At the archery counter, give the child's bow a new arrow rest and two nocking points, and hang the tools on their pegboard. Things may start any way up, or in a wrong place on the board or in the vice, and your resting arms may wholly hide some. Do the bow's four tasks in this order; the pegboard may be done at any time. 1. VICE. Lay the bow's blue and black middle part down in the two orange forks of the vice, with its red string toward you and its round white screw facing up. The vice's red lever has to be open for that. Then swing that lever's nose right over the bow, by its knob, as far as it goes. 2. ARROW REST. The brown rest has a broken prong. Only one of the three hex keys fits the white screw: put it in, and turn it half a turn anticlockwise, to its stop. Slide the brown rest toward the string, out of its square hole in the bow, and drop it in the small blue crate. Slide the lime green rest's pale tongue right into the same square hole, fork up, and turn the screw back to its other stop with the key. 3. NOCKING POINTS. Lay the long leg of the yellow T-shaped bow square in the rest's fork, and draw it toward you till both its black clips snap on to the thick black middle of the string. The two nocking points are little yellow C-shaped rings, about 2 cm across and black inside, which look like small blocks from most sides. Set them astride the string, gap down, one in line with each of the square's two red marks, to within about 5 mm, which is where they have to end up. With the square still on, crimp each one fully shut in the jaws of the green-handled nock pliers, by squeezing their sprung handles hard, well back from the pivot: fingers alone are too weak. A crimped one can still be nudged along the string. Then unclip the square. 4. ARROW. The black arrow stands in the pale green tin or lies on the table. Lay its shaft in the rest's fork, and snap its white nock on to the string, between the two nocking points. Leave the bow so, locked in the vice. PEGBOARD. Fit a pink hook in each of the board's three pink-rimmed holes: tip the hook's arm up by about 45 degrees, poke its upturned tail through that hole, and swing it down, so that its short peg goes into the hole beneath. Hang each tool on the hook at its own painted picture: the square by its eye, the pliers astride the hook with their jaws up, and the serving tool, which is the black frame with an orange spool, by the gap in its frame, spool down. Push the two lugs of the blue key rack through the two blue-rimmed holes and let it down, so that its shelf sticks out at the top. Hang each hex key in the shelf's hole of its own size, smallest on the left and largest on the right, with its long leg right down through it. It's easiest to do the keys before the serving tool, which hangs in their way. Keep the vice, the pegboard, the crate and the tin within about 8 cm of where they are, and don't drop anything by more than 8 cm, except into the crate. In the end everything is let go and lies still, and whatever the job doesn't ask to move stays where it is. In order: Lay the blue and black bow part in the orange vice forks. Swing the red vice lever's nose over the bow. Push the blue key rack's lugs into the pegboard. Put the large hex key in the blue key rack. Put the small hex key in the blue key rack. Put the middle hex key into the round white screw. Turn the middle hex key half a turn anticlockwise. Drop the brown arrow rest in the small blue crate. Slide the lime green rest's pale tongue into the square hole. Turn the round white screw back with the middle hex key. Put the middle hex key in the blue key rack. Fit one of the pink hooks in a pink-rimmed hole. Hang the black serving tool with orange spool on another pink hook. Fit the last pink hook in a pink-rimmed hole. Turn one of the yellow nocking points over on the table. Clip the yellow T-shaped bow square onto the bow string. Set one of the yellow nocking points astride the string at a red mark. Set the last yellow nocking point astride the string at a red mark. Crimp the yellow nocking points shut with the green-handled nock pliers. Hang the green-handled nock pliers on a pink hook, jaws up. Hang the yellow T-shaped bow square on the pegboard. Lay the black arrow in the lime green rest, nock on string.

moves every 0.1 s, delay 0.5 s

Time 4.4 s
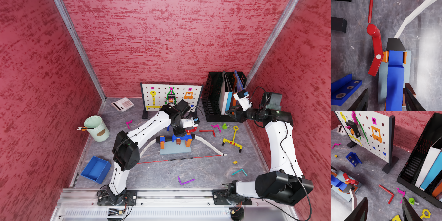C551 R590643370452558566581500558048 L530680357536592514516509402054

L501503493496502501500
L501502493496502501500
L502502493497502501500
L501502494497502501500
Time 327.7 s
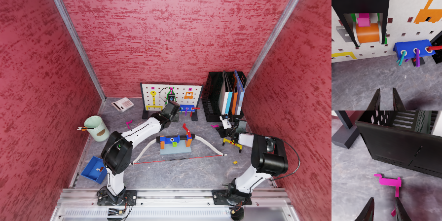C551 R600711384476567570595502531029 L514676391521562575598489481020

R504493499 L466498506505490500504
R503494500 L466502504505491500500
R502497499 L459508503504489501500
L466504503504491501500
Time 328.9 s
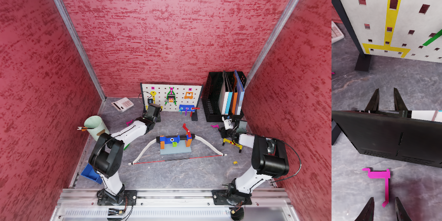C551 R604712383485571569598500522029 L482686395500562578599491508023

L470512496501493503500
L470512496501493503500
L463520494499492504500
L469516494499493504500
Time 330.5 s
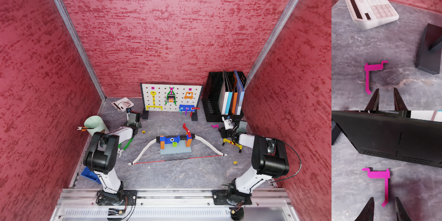C551 R604712383485571569598500521029 L445705391475568569593497536023

L488513492497498503500
L489512492497498503500
L491511493498499503500
L494511493498499503500
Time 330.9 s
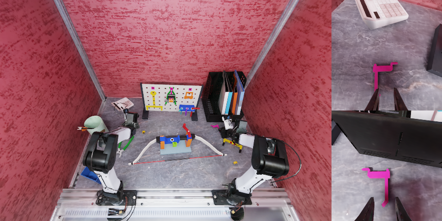C551 R604712383485571569598500521029 L440707390473568568592497540023

L496511493498500503500
L496510494498500503500
L496509493498500503500
L496509494498500503500
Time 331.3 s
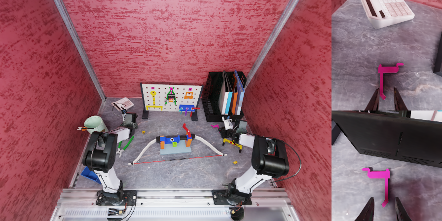C551 R604712383485571569598500521029 L438708390471568567591497542023

L497508494498500503500
L497504497
L498500499
hold
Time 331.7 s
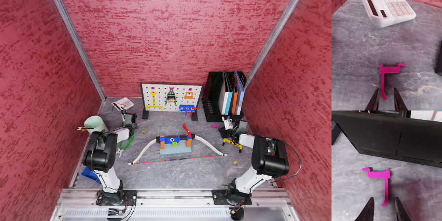C551 R604712383485571569598500521029 L437708389471568567591498542023

hold
hold
hold
R499505506
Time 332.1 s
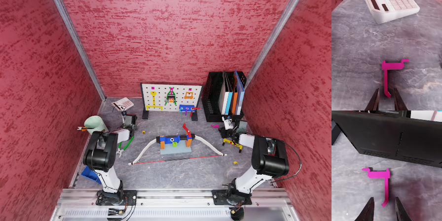C551 R604712383485571569598500521029 L437711388470569566591500542023

R498509511
R498512514
R499514516
R500511517
R499506518
R499504516
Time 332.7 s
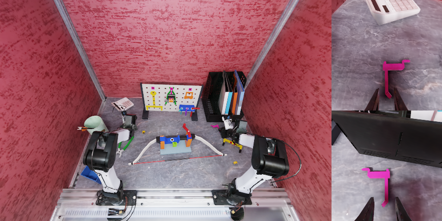C551 R604712383485570569598499521029 L436710388469569566591501542023

R498505515
R499507515
R499507515
R499507514
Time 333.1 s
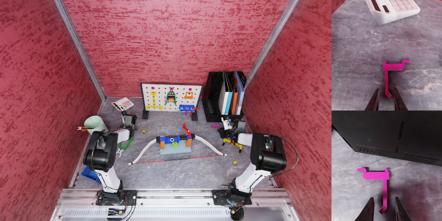C551 R604716384485571568598500521029 L436710388469569566591501542023

R499505512501500500495
R499503510501500500495
R499503509
R499502509
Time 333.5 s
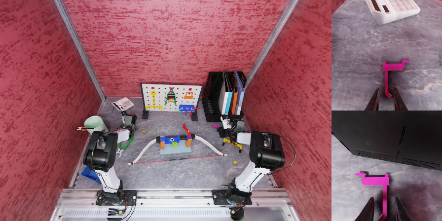C551 R604717387485571569598500522029 L436710388469569566591501542023

R499503508
R499502506
R499502503500500500495
R500501502500501499495
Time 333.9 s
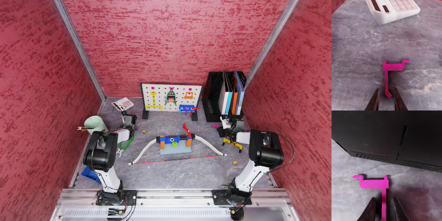C551 R604718388485571569598500522025 L436710388469569566591501542023

hold
hold
hold
hold
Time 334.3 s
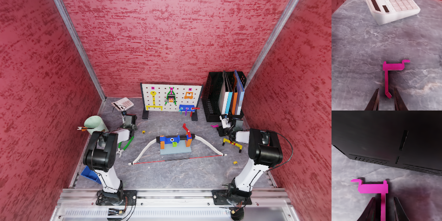C551 R604718389484570569598500522024 L436710388469569566591501542023

R500501499500500500479
R500501499500500500479
R500501499500500500494
hold
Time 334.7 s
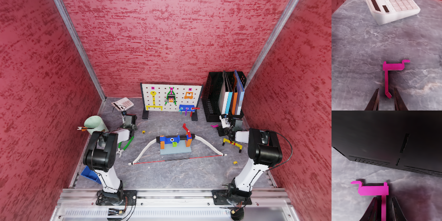C551 R603718390485570570598500521021 L436710388469569566591501542023

hold
hold
hold
hold
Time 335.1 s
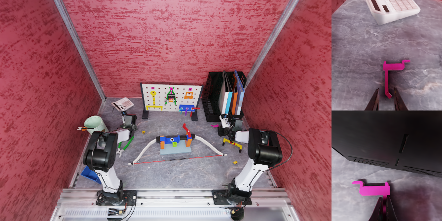C551 R604718390485570570598499521005 L436710388469569566591501542023

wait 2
R500494499
R500487500
R500482500
R500476501
R500470503
R500466505
R498464502500502499496
R496464499498504499496
R490461494496507499495
R486459491495509500495
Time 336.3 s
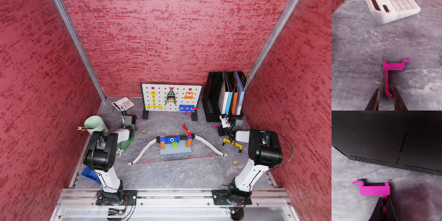C551 R603717389485571569598500521005 L436711388469569566591501542023

R476460486493509505495
R470462483491508510495
R464471480489507515496
R462477478488506519495
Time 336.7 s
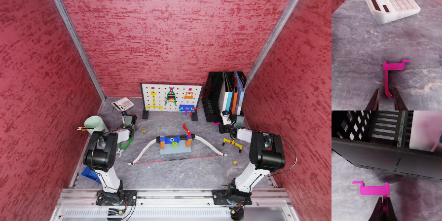C551 R603709390487572569598499519005 L436711388469569566591501542023

R470484480489505517495
R468485481489504519496
R465482482489504522495
R459478483489503524495
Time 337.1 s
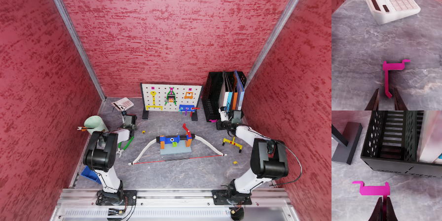C551 R594699388487574566599504514005 L436711388469569566591501542023

R457475484489503526495
R459473485488504526495
R460472485487505527495
R462471486486505527495
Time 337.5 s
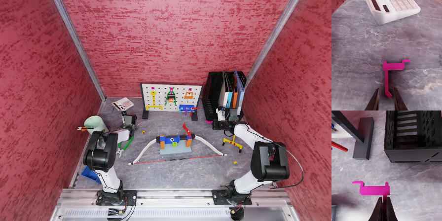C551 R584697383478579557597521507005 L436711388469569566591501542023

R463471487485506526496
R464470488484506526495
R465470490484506525495
R468470491482507525495
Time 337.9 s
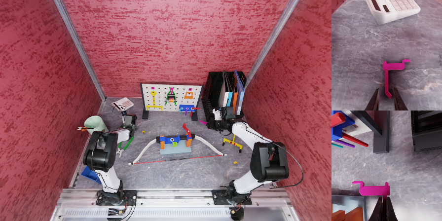C551 R573694380463579549590543499005 L436711388469569566591501542023

R469470493481507524495
R471469495480507524495
R472467496480508523495
R475463499479509523495
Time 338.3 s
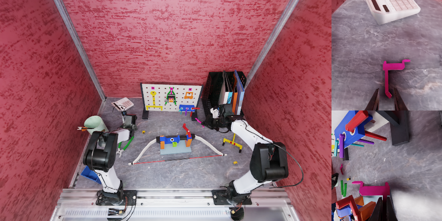C551 R563688378448574542577562487005 L436711388469569566591501542023

R477461500479509522495
R480458504479510521495
R482457505479511520495
R485457508479513519495
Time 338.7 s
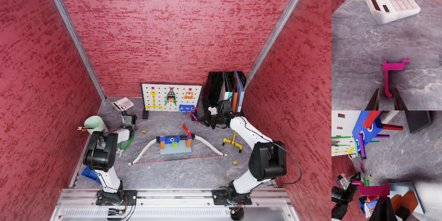C551 R555680378436567536560574470005 L436711388469569566591501542023

R488456510479514518495
R493459514479517516495
R496462517480518514495
R496474520480520510495
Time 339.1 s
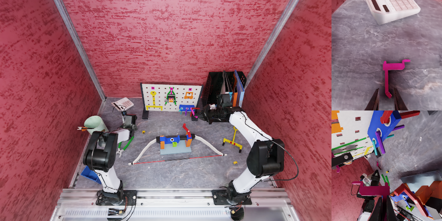C551 R549669381427559534541578452005 L436711388469569566591501542023

R495486521482520506495
R496496515485516503495
R496503511489512501495
R498503510492509499495
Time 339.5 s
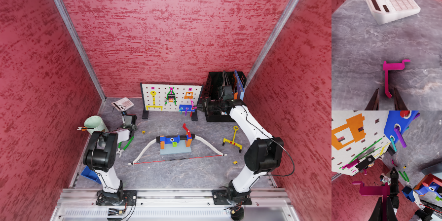C551 R546656388424553537519574435005 L436711388469569566591501542023

R497502510495506499495
R497499509497504499495
R499498506498503499495
R501496506
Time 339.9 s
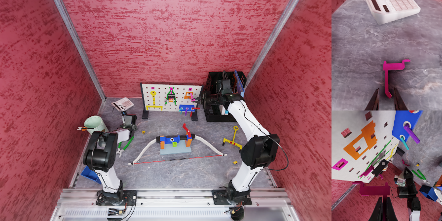C551 R544652394427553542503564423005 L436711388469569566591501542023

R501495506
R501495507
R502496506
R502497502
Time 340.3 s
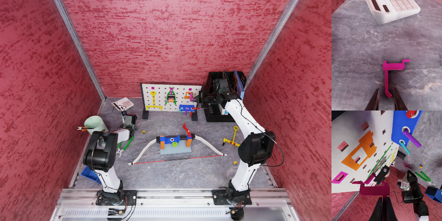C551 R543654398430556544498560420005 L436711388469569566591501542023

R503497499
R502496498
R502495498
R502495498
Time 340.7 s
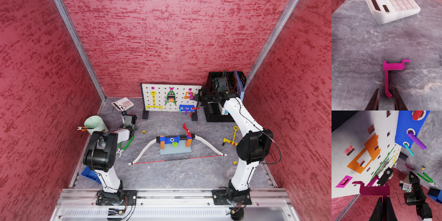C551 R543654401430556544497560420005 L436711388469569566591501542023

R502495498
R502496498
R501498499
hold
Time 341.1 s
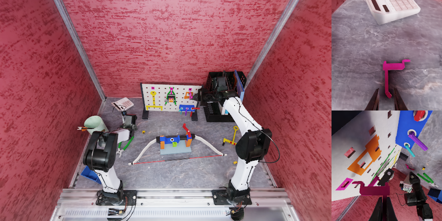C551 R543654401430556544497559420005 L436711388469569566591501542023

hold
hold
hold
hold
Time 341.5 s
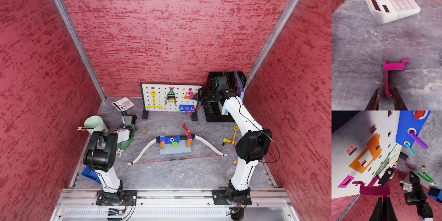C551 R543653401430557544497559419005 L436711388469569566591501542023

R500501502
R500500503
R501500504
R501500504500500499495
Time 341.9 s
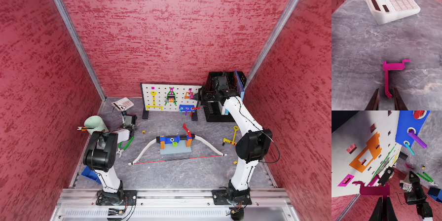C551 R543653401430557544497559419005 L436711388469569566591501542023

R501500504
R501500504
R502501504500501499495
R502502504
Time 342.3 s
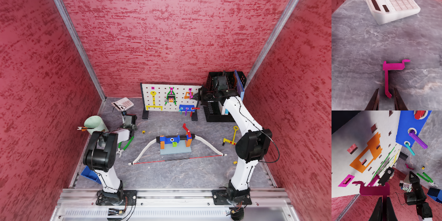C551 R543653401430557544498559420005 L436711388469569566591501542023

R502501503
R501501502
hold
hold
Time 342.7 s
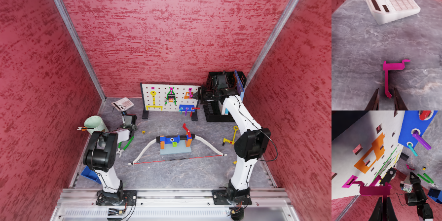C551 R542652403431557544498560420005 L436711388469569566591501542023

hold
R501500501
R501499502501500500495
R501499503502500500495
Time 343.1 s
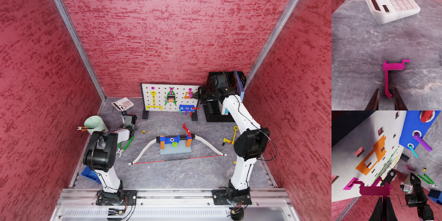C551 R543652403431557544498560420005 L436711388469569566591501542023

R500498504503501499495
R500498505503501499495
R500497506504501500495
R499496506504501500495
R499496507505501500495
R499495508505501500495
